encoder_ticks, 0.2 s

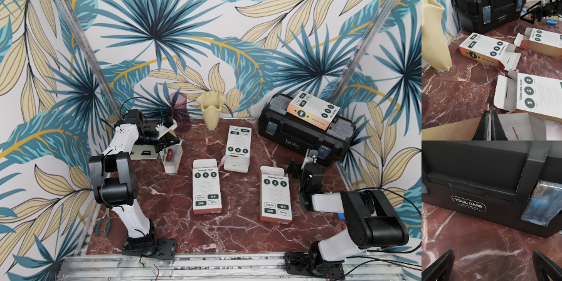R joints 6 89 21 48 18 4, 388 -309 89, 90 -21 -38, -20 -98 4, 90. L joints 15 100 79 -55 61 76, 378 253 192, 32 -81 -49, -93 -37 1, 2. Camera -135 55 883, 61 6 -79, 10 -100 0
2121,3066,2292,2593,2252,2088,90,2217,3180,2944,1419,2745,2911,2

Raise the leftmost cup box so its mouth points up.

2121,3066,2292,2593,2252,2088,90,2243,3091,2820,1708,2857,2637,0
